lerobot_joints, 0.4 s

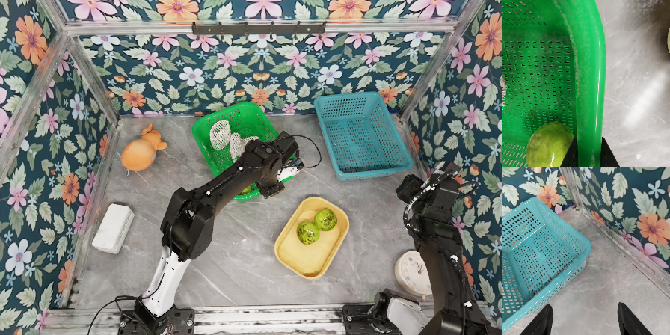R joints -19 59 38 -8 3 21, 322 -425 195, 78 -33 -53, -52 -82 -25, 57. L joints -42 126 117 -66 -4 23, 367 -7 111, 19 -6 -98, -89 -42 -14, 18. Camera -87 50 965, 53 -1 -85, -2 -100 0
{"right_j1.pos": -18.9, "right_j2.pos": 58.9, "right_j3.pos": 37.5, "right_j4.pos": -8.2, "right_j5.pos": 3.2, "right_j6.pos": 20.6, "right_grip.pos": 61, "left_j1.pos": -41.7, "left_j2.pos": 126.1, "left_j3.pos": 117.1, "left_j4.pos": -65.9, "left_j5.pos": -4.1, "left_j6.pos": 22.9, "left_grip.pos": 19}

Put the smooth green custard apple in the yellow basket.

{"right_j1.pos": -18.9, "right_j2.pos": 58.9, "right_j3.pos": 37.5, "right_j4.pos": -8.2, "right_j5.pos": 3.2, "right_j6.pos": 20.6, "right_grip.pos": 62, "left_j1.pos": -42.0, "left_j2.pos": 128.8, "left_j3.pos": 118.7, "left_j4.pos": -65.9, "left_j5.pos": -4.7, "left_j6.pos": 21.0, "left_grip.pos": 63}
